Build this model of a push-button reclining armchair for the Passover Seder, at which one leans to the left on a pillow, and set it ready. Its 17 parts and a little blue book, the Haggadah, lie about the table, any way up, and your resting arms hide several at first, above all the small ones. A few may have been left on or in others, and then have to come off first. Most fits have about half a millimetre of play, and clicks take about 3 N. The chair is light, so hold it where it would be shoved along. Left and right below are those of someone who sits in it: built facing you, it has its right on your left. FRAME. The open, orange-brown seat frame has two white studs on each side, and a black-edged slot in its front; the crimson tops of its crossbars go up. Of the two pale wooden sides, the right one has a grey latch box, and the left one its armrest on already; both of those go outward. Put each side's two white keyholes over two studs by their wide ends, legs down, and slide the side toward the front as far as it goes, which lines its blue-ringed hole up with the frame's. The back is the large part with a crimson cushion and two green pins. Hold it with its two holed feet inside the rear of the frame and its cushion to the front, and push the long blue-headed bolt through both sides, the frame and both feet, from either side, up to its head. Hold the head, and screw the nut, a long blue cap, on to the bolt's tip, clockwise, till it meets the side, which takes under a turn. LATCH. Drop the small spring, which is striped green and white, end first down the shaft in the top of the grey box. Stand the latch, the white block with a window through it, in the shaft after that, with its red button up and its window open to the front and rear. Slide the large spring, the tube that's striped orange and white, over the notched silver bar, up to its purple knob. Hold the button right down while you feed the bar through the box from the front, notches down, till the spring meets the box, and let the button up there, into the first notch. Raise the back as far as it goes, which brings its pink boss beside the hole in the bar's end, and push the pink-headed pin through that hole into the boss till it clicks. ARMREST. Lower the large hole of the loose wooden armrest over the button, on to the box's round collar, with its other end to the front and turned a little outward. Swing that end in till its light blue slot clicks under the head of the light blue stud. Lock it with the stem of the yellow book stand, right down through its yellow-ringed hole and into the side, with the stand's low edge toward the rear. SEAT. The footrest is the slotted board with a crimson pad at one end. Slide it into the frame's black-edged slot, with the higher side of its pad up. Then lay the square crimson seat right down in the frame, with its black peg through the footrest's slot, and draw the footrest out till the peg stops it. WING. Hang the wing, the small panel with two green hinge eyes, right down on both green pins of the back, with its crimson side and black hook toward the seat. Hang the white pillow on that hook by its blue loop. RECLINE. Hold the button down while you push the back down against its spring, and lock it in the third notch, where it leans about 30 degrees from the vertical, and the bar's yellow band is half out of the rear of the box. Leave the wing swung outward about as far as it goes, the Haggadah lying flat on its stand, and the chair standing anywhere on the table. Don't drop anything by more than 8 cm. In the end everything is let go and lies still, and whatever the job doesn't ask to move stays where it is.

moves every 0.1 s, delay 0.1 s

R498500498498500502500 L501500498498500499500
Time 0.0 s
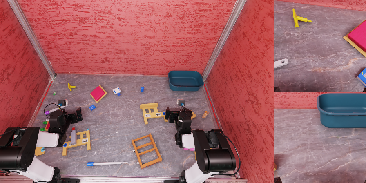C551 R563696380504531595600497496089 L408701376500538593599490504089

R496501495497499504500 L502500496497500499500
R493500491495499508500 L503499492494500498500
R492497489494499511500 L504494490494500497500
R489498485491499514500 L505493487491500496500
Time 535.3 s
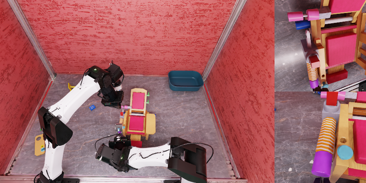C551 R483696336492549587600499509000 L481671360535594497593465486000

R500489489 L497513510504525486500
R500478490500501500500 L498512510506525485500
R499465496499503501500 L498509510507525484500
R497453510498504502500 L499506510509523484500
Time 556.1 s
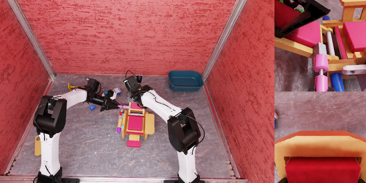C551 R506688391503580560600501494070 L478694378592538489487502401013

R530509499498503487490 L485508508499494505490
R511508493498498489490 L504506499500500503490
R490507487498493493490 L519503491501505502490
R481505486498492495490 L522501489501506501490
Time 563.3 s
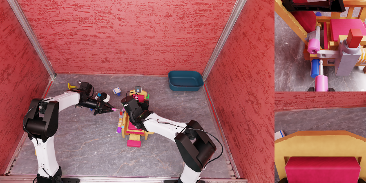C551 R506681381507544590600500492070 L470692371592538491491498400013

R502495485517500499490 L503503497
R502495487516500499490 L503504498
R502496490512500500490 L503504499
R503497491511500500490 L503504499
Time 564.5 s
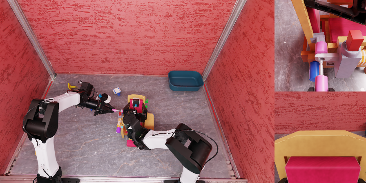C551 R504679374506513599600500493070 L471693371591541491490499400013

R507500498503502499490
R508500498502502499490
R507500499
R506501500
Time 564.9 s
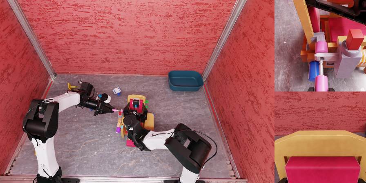C551 R504678373506511599600501493070 L471693371591541491490499400013

R505501500
R504502500
R503502500
R502502500
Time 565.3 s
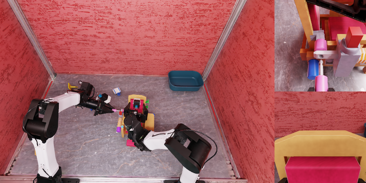C551 R504678373507510599600501492070 L471693371591541491490499400013

R502502500
R502502500
R501502500
R501502499
R501502499
R501502499
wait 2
L502500500500500498490
L503500500500501497490
L503500500500501497490
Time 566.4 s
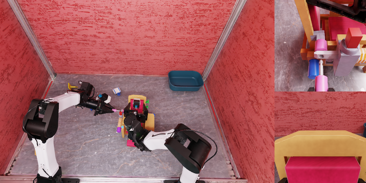C551 R505678373508510599600500492070 L471693371591541491490500401013

L502501499
L501502500
L501502500
L501502500
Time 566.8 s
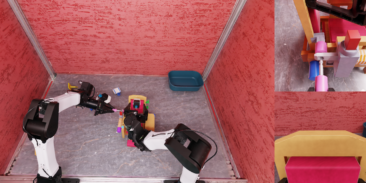C551 R505679373508510599600500492070 L471693371591540490490500401013

L501503500
L500504500
L500504499
L500505499
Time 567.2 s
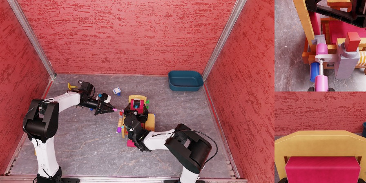C551 R505679373508511599600500492070 L471692371592538490489501401013

L500505499
L500505499
L500505499
L500504499
L500504500
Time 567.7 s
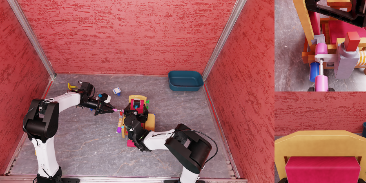C551 R505679373508511599600500492070 L471692371592538490489501401013

hold
hold
hold
hold
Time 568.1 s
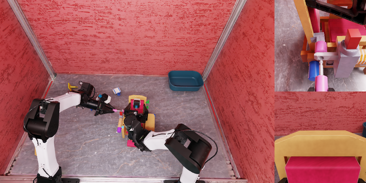C551 R505679373508511599600500492070 L471693371592538490489499401013

hold
L501500500
L502501500
L502501500
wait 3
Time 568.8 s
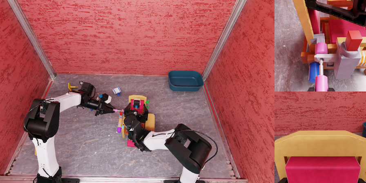C551 R505679373508511599600500492070 L472693371592538490489500401013

hold
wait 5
L501501500
L502501500
L503501500
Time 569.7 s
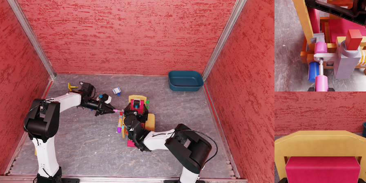C551 R505679373508511599600500492070 L472694371592538490489500401013

L504500501
L503500501
L502500501
hold
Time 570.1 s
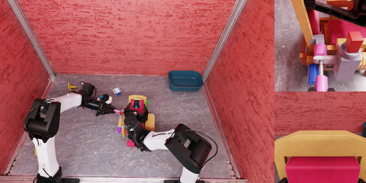C551 R505679373508511599600500492070 L473694370592538490489499401013

hold
L501501500
L502501500
L503500500
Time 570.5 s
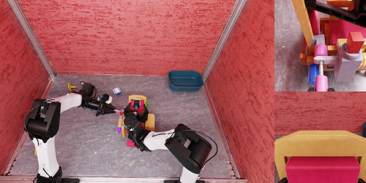C551 R505679373508511599600500492070 L473694370592538490489499401013

L503500501
L503500501
L503500501
L502500501
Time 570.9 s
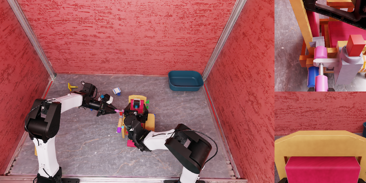C551 R505679373508511599600500492070 L474694370592537489489499401013

hold
hold
hold
hold
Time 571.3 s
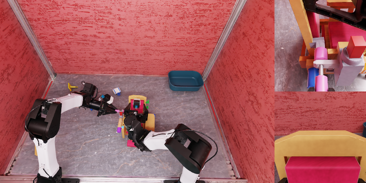C551 R505679373508511599600500492070 L475694370592538489489499401013

hold
hold
R499500500 L503499500
R498499500500499501490 L506499499
R497499500 L509498499
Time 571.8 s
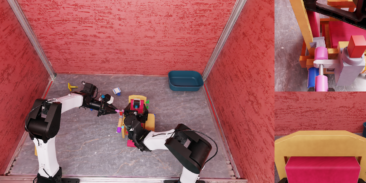C551 R505679373508511599600499492070 L475694370592538490489499401013

R496498500501498502490 L511498498
R495498500501498502490 L513497498
R494497500501497502490 L514497497501500500490
R491497500501496503490 L514496496501501500490
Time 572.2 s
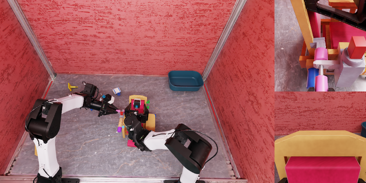C551 R506679373509511599600499491070 L477694370592537490490498401013

R489496499501496504490 L509495495500501499490
R487495499501495504490 L508494495
R485495499501494505490 L508494494501503499490
R484494499501493506490 L508493493501503499490
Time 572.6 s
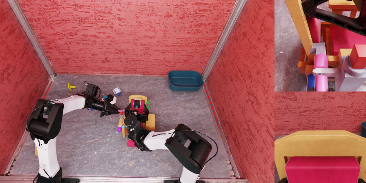C551 R506679373509511599600499491070 L479694370592537490490499401013

R482493498502492506490 L508493493501503498490
R486494499501494505490 L505494494500502499490
R489495500501495504490 L502495496500501500490
R492496501501496504490 L500496497
R493496501501497503490 L500496498
R496497501501498502490 L498497499500500501490
R498498502501499502490 L496498500500499501490
R501499502501500501490 L495499501500498502490
L495499500
L496499500
R498499501 L496499499
R498499501 L496499500
R498499501 L496499499
L497499500
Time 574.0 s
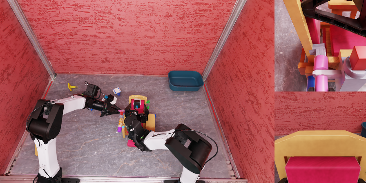C551 R506679373509511599600499491070 L479694370592537490490499401013

L497499500
L498499500
hold
hold
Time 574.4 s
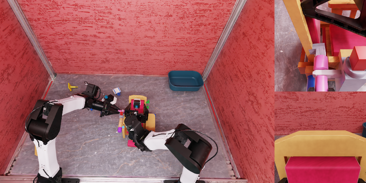C551 R505679373508511599600499492070 L479694370592539491491499400013

hold
hold
L499499500500500499518
L499499501500500499518
L500499500500500499515
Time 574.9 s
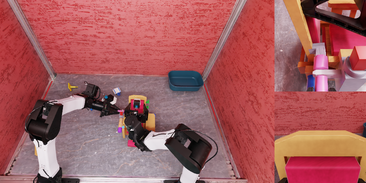C551 R505679373507511599600499493070 L478694370592539491491498400022

L501497501
L502497501
L502497501
L502497501
